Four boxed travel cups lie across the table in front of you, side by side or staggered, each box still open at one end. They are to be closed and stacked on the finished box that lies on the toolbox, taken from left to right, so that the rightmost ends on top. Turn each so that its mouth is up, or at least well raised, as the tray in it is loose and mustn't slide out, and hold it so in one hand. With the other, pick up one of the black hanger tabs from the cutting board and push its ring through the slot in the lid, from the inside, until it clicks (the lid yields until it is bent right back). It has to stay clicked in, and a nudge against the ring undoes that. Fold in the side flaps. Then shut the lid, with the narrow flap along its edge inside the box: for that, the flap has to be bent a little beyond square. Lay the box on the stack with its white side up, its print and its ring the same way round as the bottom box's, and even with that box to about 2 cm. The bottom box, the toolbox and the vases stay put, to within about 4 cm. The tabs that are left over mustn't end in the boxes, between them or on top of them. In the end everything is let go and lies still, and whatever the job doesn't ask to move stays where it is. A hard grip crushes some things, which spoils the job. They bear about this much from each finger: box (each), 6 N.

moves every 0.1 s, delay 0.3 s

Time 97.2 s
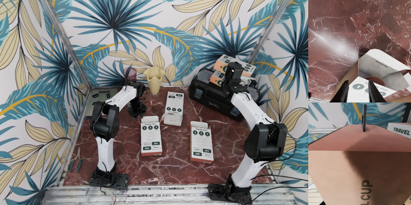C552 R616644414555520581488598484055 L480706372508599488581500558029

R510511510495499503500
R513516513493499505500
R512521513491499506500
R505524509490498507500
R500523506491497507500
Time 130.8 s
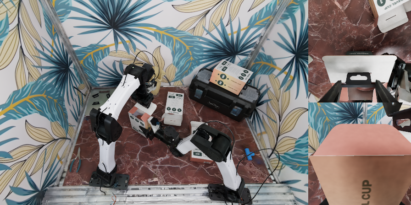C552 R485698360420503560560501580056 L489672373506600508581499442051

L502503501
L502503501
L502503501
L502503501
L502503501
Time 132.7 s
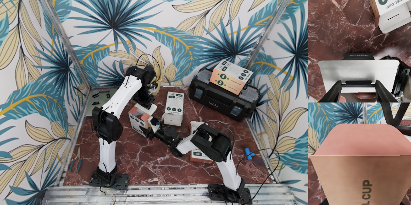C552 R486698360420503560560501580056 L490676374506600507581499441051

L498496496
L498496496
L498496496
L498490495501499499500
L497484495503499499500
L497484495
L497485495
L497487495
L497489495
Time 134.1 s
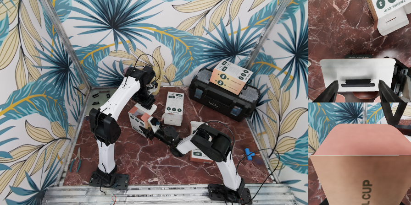C552 R485698360420503560560501580056 L491675374508599510581499441062

hold
hold
hold
L500502501
hold
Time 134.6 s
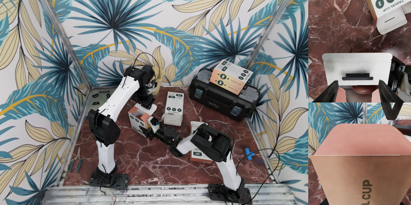C552 R485698360420503560560500580056 L490673373508599511581499441062

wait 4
L500502501500500500470
L500502501500500500470
L500502501500500500483
hold
hold
hold
L499507500497500502500
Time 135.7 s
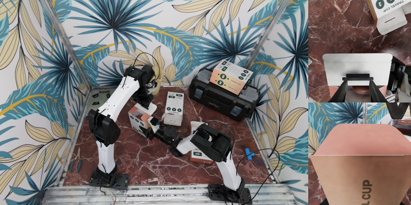C552 R485698360420503560560500580056 L490673373508599511581500441032

L499512500495499503500
L499515501495499503500
L500518501496500503500
L500518501497500502500
L500517501
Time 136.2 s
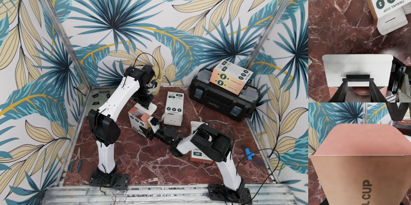C552 R485698360420503560560500580056 L490674373508599510581500441032

L500518500497500502500
L500518501
L500518501497500502500
L500517501497500502500
L500517501496500502500
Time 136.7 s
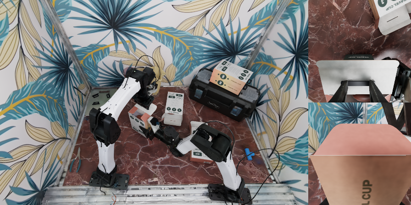C552 R485698360420503560560500580056 L490677374507599510581500442032

L500517501496500502500
L500517501496500503500
L500517501496500503500
L500517501496500503500
L500517501496500503500
L500517501496500503500
L500517501496500502500
L500517501496500502500
L500517501496500503500
L500517501496500503500
L499509500496500502500
L499500500496500502500
L499492499496500502530
L499484499497500502529
L498487497498500502516
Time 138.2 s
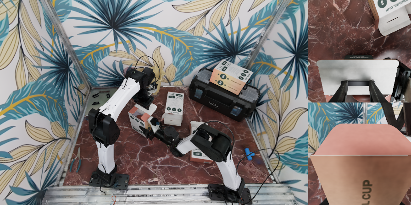C552 R485698360420503560560500580056 L490677374508599511581500442032

L497493496497500502500
L497502495496500503500
L498503497496500502500
L499503499
L500503499
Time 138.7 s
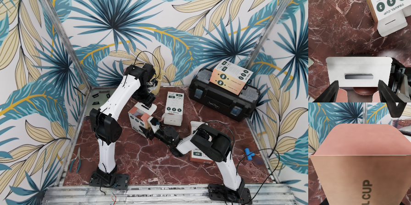C552 R485698360420503560560500580056 L490672374507599511581500442061

L500502500
hold
hold
hold
hold
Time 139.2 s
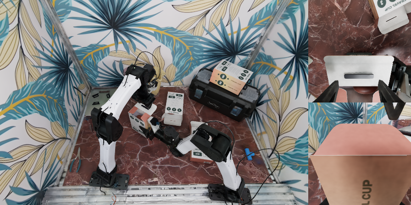C552 R485698360420503560560500580056 L490673374506599508581500442061

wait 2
L495500492
L489499484
L482498474
L480490470503500498500
L483489476505500497500
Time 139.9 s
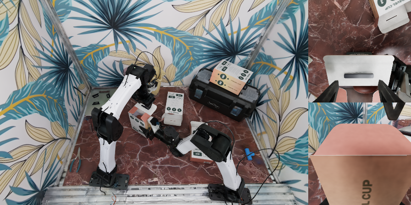C552 R485698360420503560560500580056 L490674373505600506581500442061

L486493483505500497500
L491504493504500498500
L495513499503500499500
L498516502503501499500
L499515503504501498500
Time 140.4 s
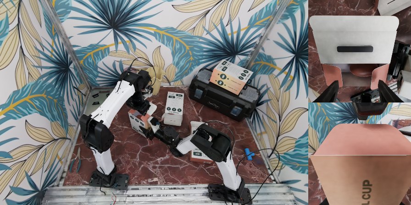C552 R485698360420503560560500580056 L483674362504600505581500442061

L499507503505501498500
L499503503504501498500
L500495504
L501488505
L502480507
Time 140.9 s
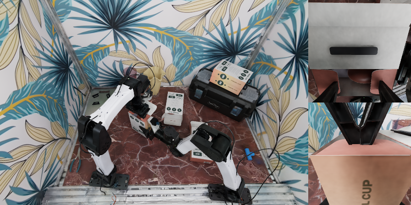C552 R485698360420503560560500580056 L483679362505600506581499442061

L502476506
L499485501
L497494496
L496501494
L497501496
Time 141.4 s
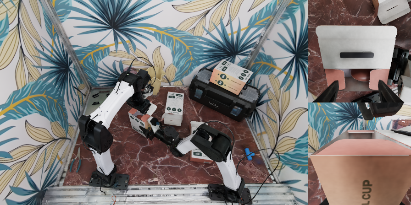C552 R485698360420503560560500580056 L485672365507599510581500442061

L498501498
L498501499
hold
hold
hold
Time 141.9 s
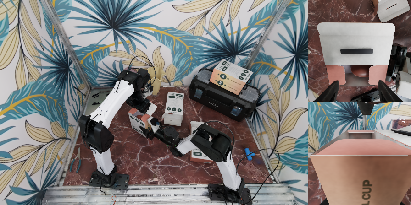C552 R485698360420503560560500580056 L484672364506599508581500442061

L505500509501500499500
L511499518502499498500
L517497526504499497500
L520495530505498496500
L516493524505493495500
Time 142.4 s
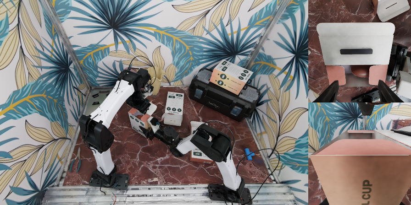C552 R485698360420503560560500580056 L485672365506599508581500441061

L512491518504487494500
L508489515502477493460
L507487517502469491460
R502500503 L506489520500460490462
R503500503 L504492520498455488483
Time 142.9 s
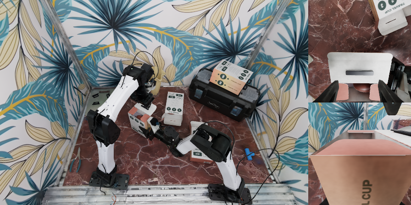C552 R485698359419503559559500581056 L489671374508599512584500446052

R503500503 L504497523496448486494
R503500503 L504501523495443484500
R503500503 L505503525495439483500
R502500503 L507504527496438482500
R502500503 L508502528497442483500
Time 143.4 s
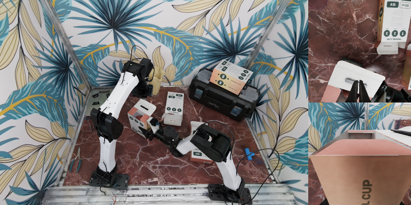C552 R485698359419503559559500581056 L491668382512598518599489490001

R502500502 L508500527498446484500
R502500502 L507500524499455487500
R502500502 L505501519499463489500
R502500502 L504512515497473494500
R502500502 L504521513496481497500
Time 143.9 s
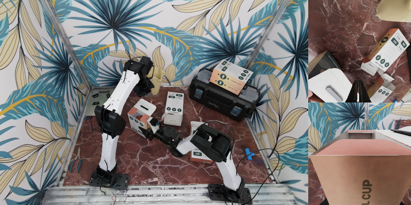C552 R485698359419503559559500581056 L493670390515596521581475554001

L504533513494488500500
L504540512492492503500
L502539508492495503500
L501534506493496503500
L496513499497497502500
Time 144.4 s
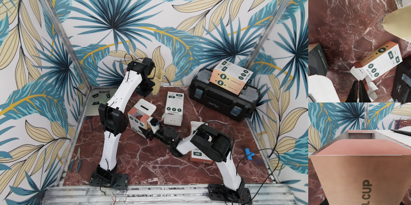C552 R485698359419503559559500581056 L494677394514597519563476574001

L492499493499497501500
L489492488500497501500
L487482486501497500500
L488472488504497499500
L489470489505498498500
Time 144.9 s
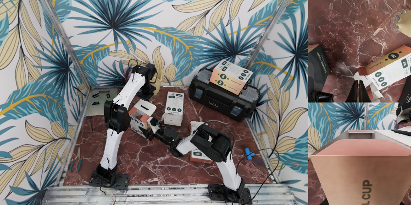C552 R485698359419503559559501581056 L494688394510599510563486577001

L489475487503498499500
L489480486
L489483486
L488484484502498499500
L486485482504498498500
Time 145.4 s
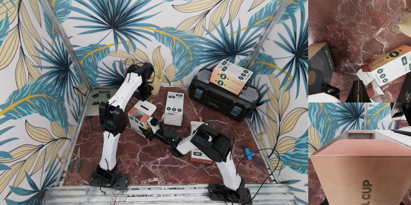C552 R485698359419503559559501581056 L491683390510599512562484577001

L485487480504499497500
L489491485503499498500
L496491495504500498500
L498493498
L498493498
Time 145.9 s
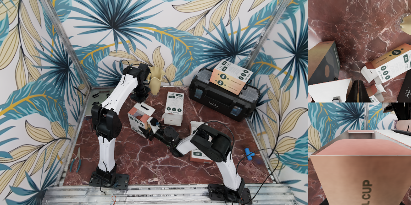C552 R485698359419503559559500581056 L487680385512598514560482578001

L498493497
L498493497
L498493497
L498494498
L498496498
hold
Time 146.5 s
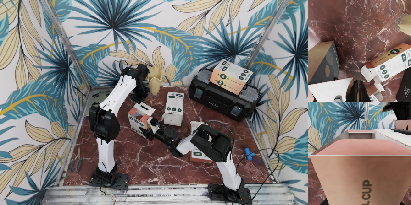C552 R485698359419503559559500581056 L487679385513598516560479577001

hold
hold
L499502500
hold
hold
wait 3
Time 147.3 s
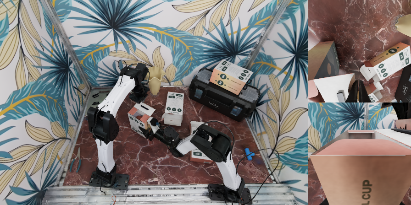C552 R485698359419503559559501581056 L486677384513597518560478577001

L502501501
L502501501
L504500509497500496500
L506499517495501491500
L507502522493503486500
L506508521491504482500
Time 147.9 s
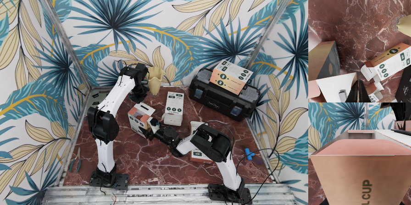C552 R485698359419503559559501581056 L486677384513598517560479577001

L505515512490507478500
L506517509492508475500
L507519507493509472500
L508521509494509470500
L510519509496509469500
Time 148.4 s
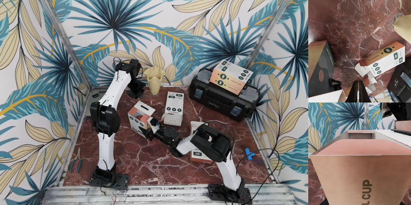C552 R485698359419503559559501581056 L484679391529595509557475578001

L511519508497509469500
L513517497497507469500
L514514489498506468500
L513510485499505470500
L512498488502503471500
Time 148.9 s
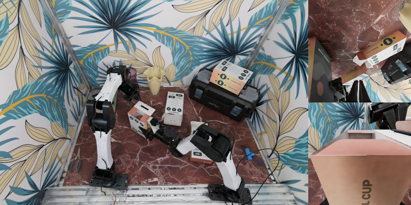C552 R485698359419503559559501581056 L482687392558582498552465578001

L511479495506502477500
L509467498507502483500
L507458499507501488500
L505455497506501491500
L503454496505500495500
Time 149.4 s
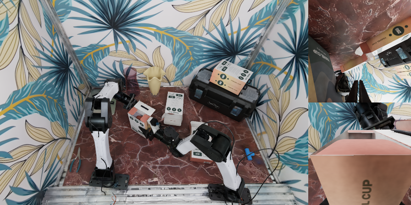C552 R485698359419503559559501581056 L483696386577563490544458579001

L501454495504499498500
L499457492504498502500
L497461489503498505500
L494467483503496510500
L492471480503495513500
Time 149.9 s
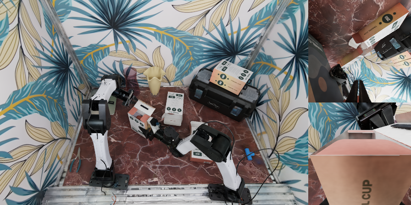C552 R485698359419502559559501581056 L483684386580560493543451576001

L491476476503495516500
L490482475502495517500
L490491475500495518500
L490497476499496518500
L489501479499496518500
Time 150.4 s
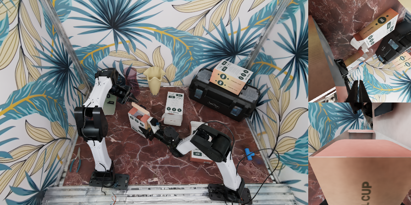C552 R485697359420502559559501580056 L479673381570572503547451573001

L489502481499497517500
L490504482498498515500
L491506483497498514500
L493508486497498512500
L495509488497498510500
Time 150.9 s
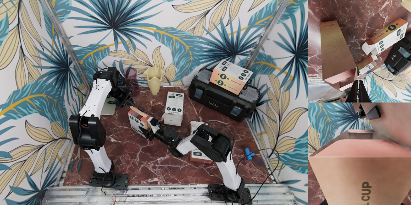C552 R485697359420502559559501580056 L475672373553585505555461574001

L497508492498499507500
L498508494498499505500
L500507496499499503500
L501507497
L503505498
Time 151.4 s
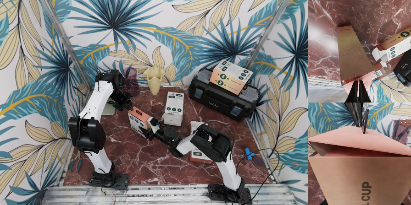C552 R485697359420502559559501580056 L472676368541591502559472576001

L503505498
L503505498
L503505498
L503505498
L503505498
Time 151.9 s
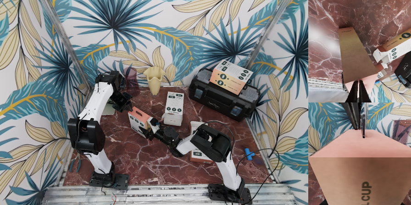C552 R485697359420502559559501580056 L472677368540592504559471575001

L503504498
L503504498
L503504498
L502504498
L502504498
L502504498
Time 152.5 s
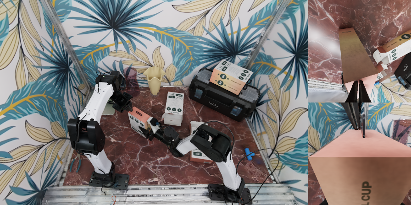C552 R485697359420502559559501580056 L472677368539592504559472576001

L502504498
L496493496501499500500
L490483495504498501500
L485476495507500502500
L482470495510502503500
R502498504495500503500 L481470498514510505500
R505496509491500505500 L480472502518518507500
R510493518482501510500 L479476504520527509500
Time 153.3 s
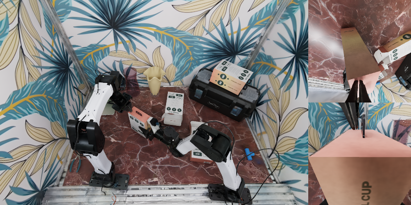C552 R485697359420503559559501580056 L471676366537593504559473576001

R514490525475501514500 L478478505521532511500
R516487530470501518500 L477478505522535512500
R517484532468501520500 L477477505523536512500
R517483532467502520500 L477476505524537513500
R516482531466503520500 L477475506524538513500
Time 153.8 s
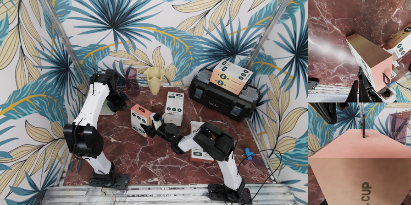C552 R488697364419505559559518579056 L465672365531595508578470556001

R513481529467503520500 L478476506524537513500
R511479528467503521500 L478478506523536512500
R509473522470503521500 L481480507520531511500
R507466517473503521500 L484482507518526509500
R505447505477503521500 L489485508514518506500
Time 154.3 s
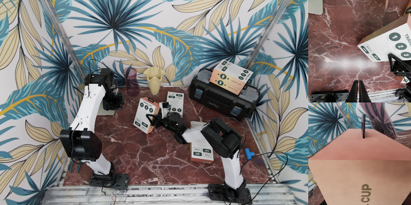C552 R496697376421516560556560558055 L458669365523596515596475512001

R503430497480503522500 L492487508511511503500
R503416489482504523500 L494487507509506502500
R504409487483504524500 L495487507509503501500
R509414489485507522500 L495487507508502500500
R514423491486509520500 L495487507508501500500
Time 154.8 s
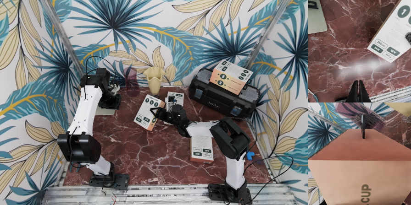C552 R501692379423526558547585525055 L455668365520596520597483486001

R525431497490513518500 L496487506507501500500
R534435502493516516500 L499489505506501500500
R547438511498522514500 L500492504504501499500
R558440517502526512500 L501495503
R567444522505530510500 L501497502
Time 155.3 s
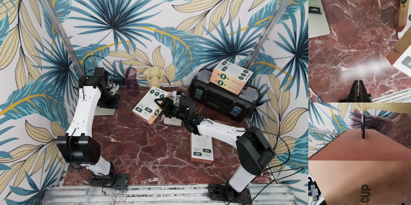C552 R506668375424523561530595502055 L453666366519595523597485483001

R571448523507531508500 L502498501
R571452522507531507500 L513506503501502500528
R571453521507531507500 L524515506501504500528
R572452520508531507500 L541528511502508501516
R572446520509531507500 L552538514502510503500
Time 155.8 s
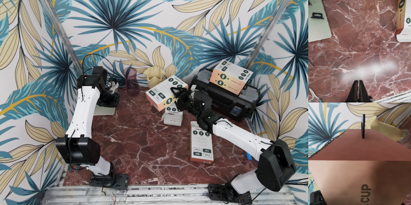C552 R528651380445517582521598493055 L453664367519594527597485482007

R573438519511532507500 L557542518503509504500
R573432518513532508500 L557544523505508504500
R574432515514531508500 L556547526505507504500
R575435514513531507500 L556549527504507504500
R575439514512531507500 L554546526505507504500
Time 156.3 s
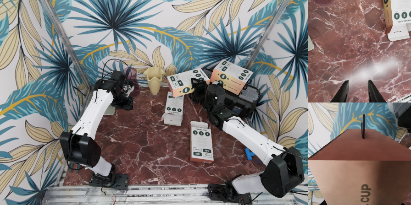C552 R554643389479516596517598487055 L472673369523593527593487465029

R573444514511531506500 L552544524505507504500
R567458517507530507500 L548543521505507504500
R563472518503528507500 L547542519504506504500
R558484519500526508500 L546541519504506504500
R555489518498525508500 L548538519505507504500
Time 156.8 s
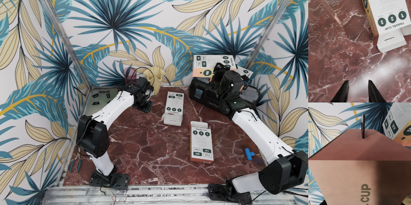C552 R582625396516506599508599492055 L495688377525593528586492450029

R553494518497524509500 L545532519506506503500
R552497518496524509500 L541528518506506503500
R545503515497520508500 L525520513504503502500
R537508513498516507500 L513513508503502502500
R526515511499510505500 L504509504502500503500
